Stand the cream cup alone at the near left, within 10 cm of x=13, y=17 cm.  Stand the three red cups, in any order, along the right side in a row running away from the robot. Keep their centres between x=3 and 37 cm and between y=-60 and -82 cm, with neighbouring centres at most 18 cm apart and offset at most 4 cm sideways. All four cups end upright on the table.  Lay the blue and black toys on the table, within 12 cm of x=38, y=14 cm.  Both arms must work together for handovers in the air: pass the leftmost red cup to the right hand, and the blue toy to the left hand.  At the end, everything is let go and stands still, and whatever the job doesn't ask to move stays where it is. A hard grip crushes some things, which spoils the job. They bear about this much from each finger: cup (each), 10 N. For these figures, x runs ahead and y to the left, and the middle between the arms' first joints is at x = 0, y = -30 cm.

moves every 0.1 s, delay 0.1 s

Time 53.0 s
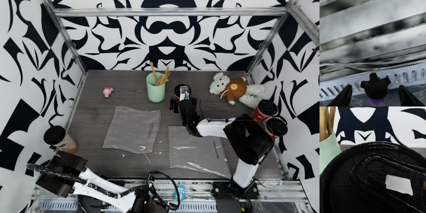C558 R528685385493532595600499507088 L481712255499600500595501470061

R501502499
R501502499
hold
hold
hold
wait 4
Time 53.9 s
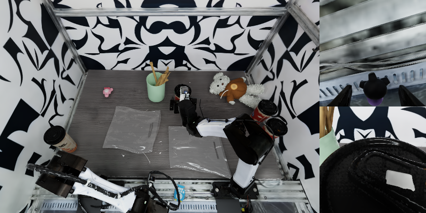C558 R528686385493533594600499507088 L481712255499600499595501470061

hold
hold
R500499500500500500488 L499500500500500500464
R500499500500500500488 L499500500501500500464
R500499500500500500493 L499500500500500500481
L500500500500499500490
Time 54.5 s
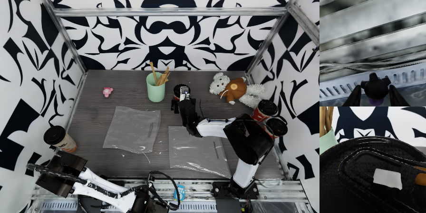C558 R528686385493533594600499507076 L481713255499600499595501470035

L500500500500500500490
L500500500500500500490
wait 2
R500494500 L500495500
R499488500 L500490500
R500477494 L500478500
R500465488 L501465500
R500462486 L504463499
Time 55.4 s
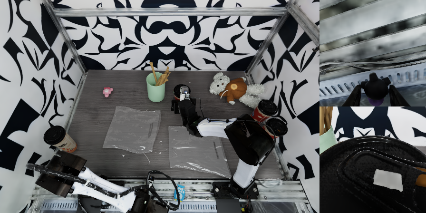C558 R530683383494536593600497508076 L481708255498600500595502470035

R501462487503501502500 L502468499
R498473491503501502500 L498481501
R498483494 L497488501
R499487497502502502500 L500491500
R500486498503502502500 L503491499
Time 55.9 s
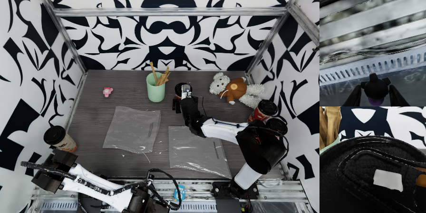C558 R530679380493536593600496509076 L480704255496600500595504470035

R499484499504502503500 L505491498
R499483499504502503500 L506491498500500497490
R499484499504502503500 L505492498
R499485500503501503500 L503496499
R499490501502501502500
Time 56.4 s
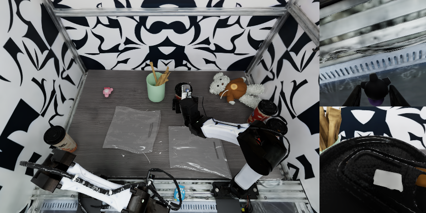C558 R529676380494534594600497507076 L481701255499600500595501470035

R499495501
R499497502
R498498501
R498498501
hold
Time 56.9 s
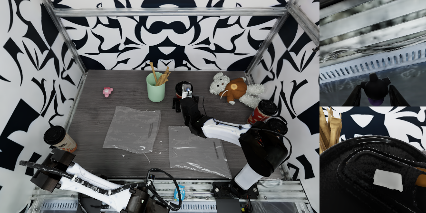C558 R529675380495533594600498506076 L481701255499600500595501470035

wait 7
R505501497500501500500 L499500506499500501490
R510500493500503500500 L497500513499501502490
R520499485500507500500 L493499525498502505490
R531498477500511500500 L488499537498504507490
R533500475499511499500 L485499535497506508490
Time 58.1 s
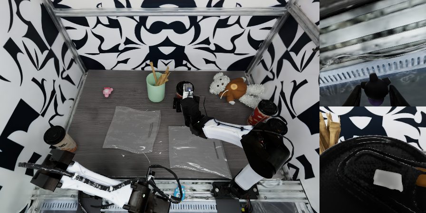C558 R533672376499532595600499501076 L481701264496600500596504473035

R537502474499513499500 L482499535497508509490
R539504473498514499500 L480499535496510509490
R542507470498516498500 L479499539496510510490
R533507477498513498500 L483499527496509508490
R534508477498513498500 L483499527496510507490
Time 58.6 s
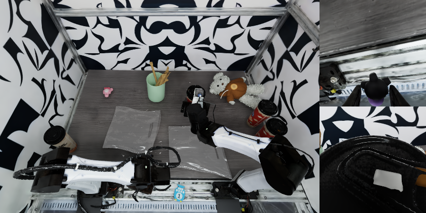C558 R545669367513530595599501486076 L477700278488599498595511470035

R537509475497514497500 L482499531497510507490
R543509470496516497500 L480500539497508508490
R535508476497513497500 L484500530498508507490
R536509475497514497500 L483500529497509507490
R538512473496514496500 L480499532497509507490
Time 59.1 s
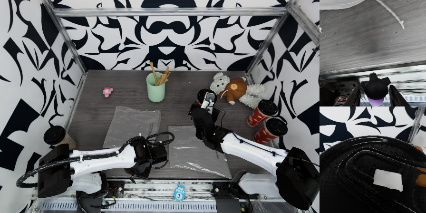C558 R554666360525530592596503473076 L472700290482598497593516466035

R543512468496516496500 L477499538497507507490
R536511474496513496500 L481499529498507506490
R537511474496514496500 L480499527498508505490
R538513472496515495500 L477499529498508505490
R543512468496517495500 L473500536497506505490
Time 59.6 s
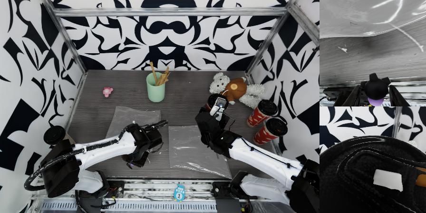C558 R567665350540531587590504457076 L465699305477597496591520464035

R536511473496514494500 L479500528498506505490
R538511472496514494500 L478500527498507504490
R540511471495515494500 L475500528498506503490
R545508467496517494500 L471500534498504502490
R538507473496515494500 L478501527498505502490
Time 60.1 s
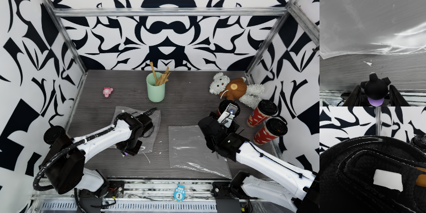C558 R577666341552532579583503444076 L455699317473596495590523463035

R539504473497515494500 L479502527499506500490
R541502472497516495500 L476502528499505499490
R547499468498518495500 L470501534500503498490
R538498474499515494500 L477501527500504499490
R538498473498515494500 L477502525501505498490
